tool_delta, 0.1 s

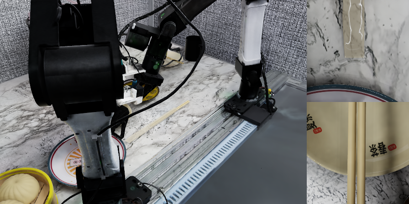R -42 453 699, -35 92 -17, -37 3 93, 9. L -100 452 516, 17 98 13, 72 -3 -69, 34. Camera 516, 0 57 82, 100 0 0

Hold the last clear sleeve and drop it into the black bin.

R508505500495503500491 L508496495502503501501
